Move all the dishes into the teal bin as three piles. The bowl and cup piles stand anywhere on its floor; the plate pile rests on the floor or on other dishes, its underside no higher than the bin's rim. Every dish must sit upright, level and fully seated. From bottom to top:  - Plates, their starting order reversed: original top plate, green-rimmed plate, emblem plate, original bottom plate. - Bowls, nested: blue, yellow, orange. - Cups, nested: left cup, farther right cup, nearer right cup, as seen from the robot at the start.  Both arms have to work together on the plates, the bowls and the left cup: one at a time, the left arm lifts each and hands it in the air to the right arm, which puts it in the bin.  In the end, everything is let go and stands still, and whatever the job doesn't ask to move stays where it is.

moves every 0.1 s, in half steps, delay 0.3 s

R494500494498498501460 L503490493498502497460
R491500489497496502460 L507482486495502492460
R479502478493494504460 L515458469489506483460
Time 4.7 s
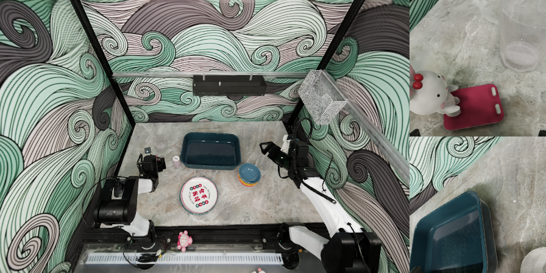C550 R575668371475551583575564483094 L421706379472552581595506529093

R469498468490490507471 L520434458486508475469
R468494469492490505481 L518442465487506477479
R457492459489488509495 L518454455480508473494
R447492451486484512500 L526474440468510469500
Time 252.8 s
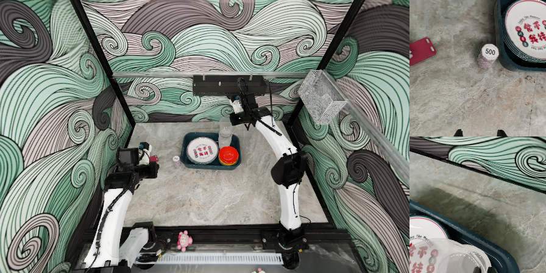C550 R535662420468570564592508539007 L440670349520575563598482490029

R503496498
R503498498
R502498496
R502500496
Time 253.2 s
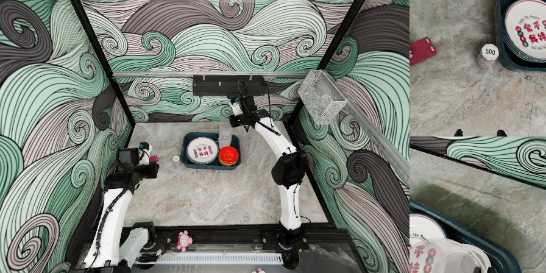C550 R535666420468571563592508539007 L440670349520575563598482490029

R502500499
R501498497
R502500499
R502502496
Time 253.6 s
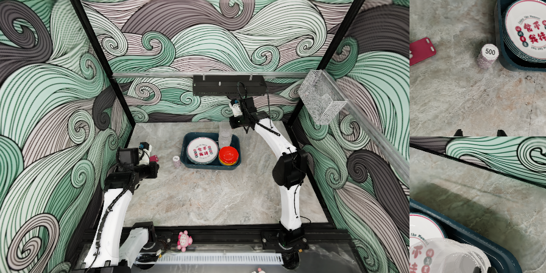C550 R536668420468570563592508539007 L440670349520575563598482490029

R502500496
R502500496
R501498497
R502498496
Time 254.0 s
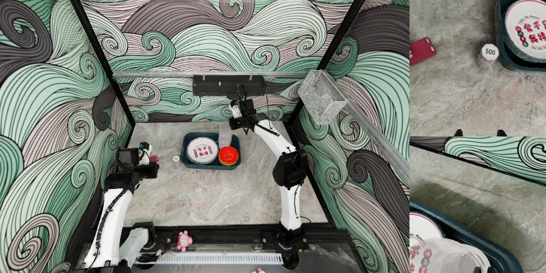C550 R536671420468570563592508539007 L440670349520575563598482490029

R501500497
R501500497
R501498497
R502496496
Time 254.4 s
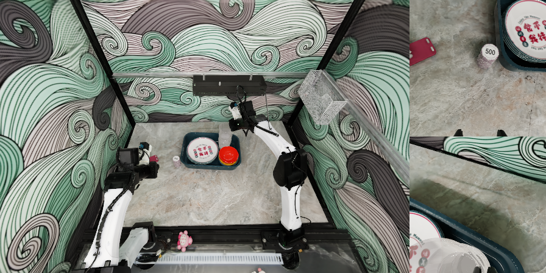C550 R536673420468570563592508539007 L440670349520575563598482490029

R502496496
R502498496
R502502496
R502504496
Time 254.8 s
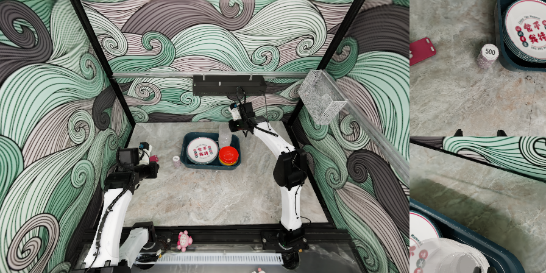C550 R536675420468570564592508539007 L440670349520575563598482490029

R501508494
R503508493
R504508495
R502508496
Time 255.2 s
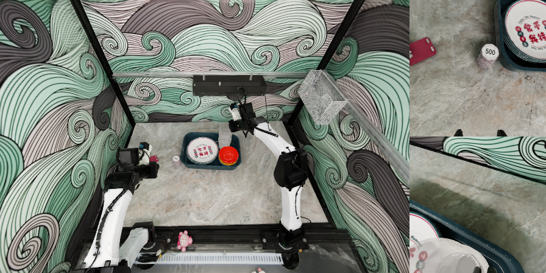C550 R535675420467569565592507539007 L440670349520575563598482490029

R502508496
R502508496
R502508496
R502508496
R502508496
R502508496
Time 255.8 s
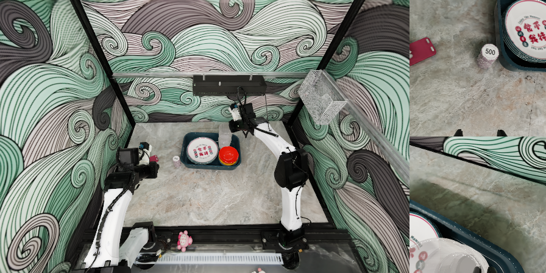C550 R536675420467568565592507539007 L440670349520575563598482490029

R502508496
R501508497
R500500500500500500494
hold
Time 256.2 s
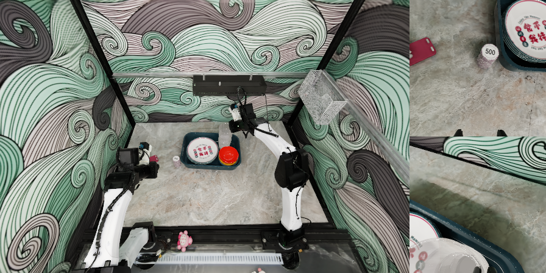C550 R536675420467568565592507539007 L440670349520575563598482490029

hold
hold
R500500500500500500514
R500500500500500500514
R500500500500500500512
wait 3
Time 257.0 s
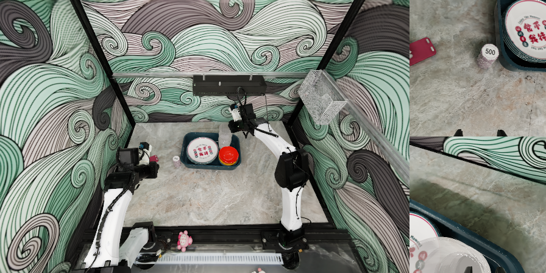C550 R536675419467568565592507539020 L440670349520575563598482490029

R500486500
R502474499
R507442488
R512410478
R525392450
R541386423
R548396409498500501520
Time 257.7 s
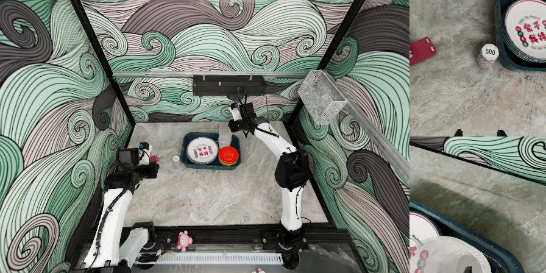C550 R536672419467568565592507539020 L440670349520575563598482490029

R548416409496500501520
R532458429492498498511
R520492446487496499500
R507518467484496498500
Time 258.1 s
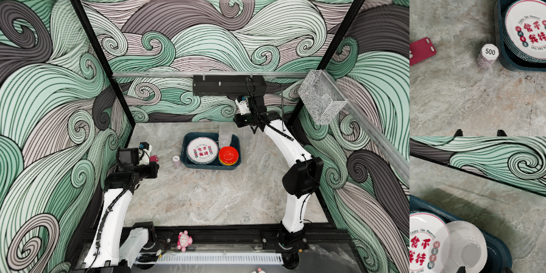C550 R542652410467564569592506538034 L440670349520575563598482490029

R501524480486496500500
R498518487490496499500
R496514491491496501500
R497512492494496502500
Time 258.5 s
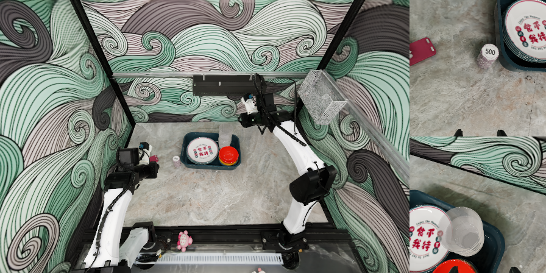C550 R545646403468565569593505538040 L440670349520575563598482490029

R497512492494496502500
R497510495494498502500
R498508497
R499506498
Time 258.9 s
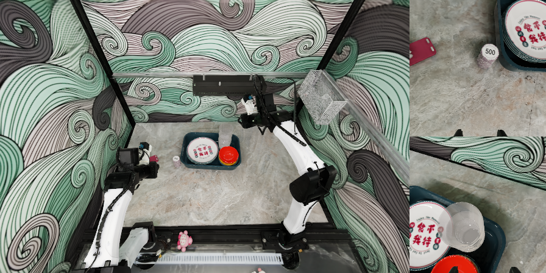C550 R545647402468567567592506538040 L440670349520575563598482490029

hold
hold
R499500503
R501500504
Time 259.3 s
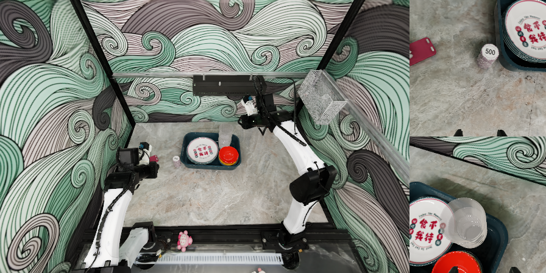C550 R545648401467568565592507539040 L440670349520575563598482490029

hold
hold
hold
hold
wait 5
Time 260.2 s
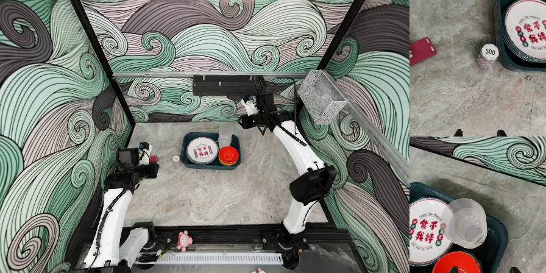C550 R545648401467568566592507539040 L440670349520575563598482490029

hold
hold
hold
hold
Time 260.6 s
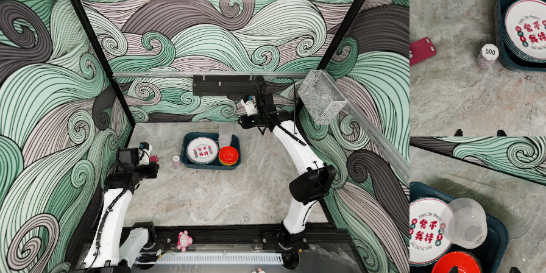C550 R545649402467568565592507539040 L440670349520575563598482490029

hold
hold
hold
hold
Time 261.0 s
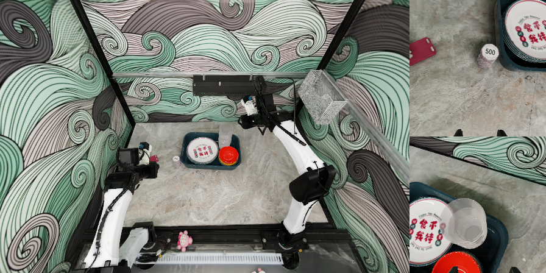C550 R545649402467568565592507539040 L440670349520575563598482490029

hold
hold
hold
hold
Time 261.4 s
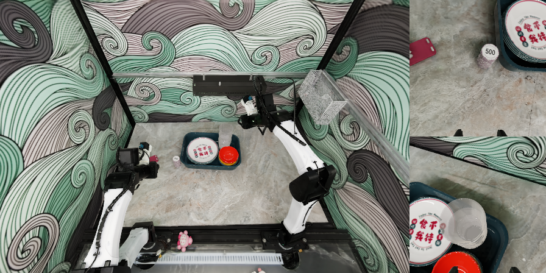C550 R545649402467568565592507539040 L440670349520575563598482490029

done
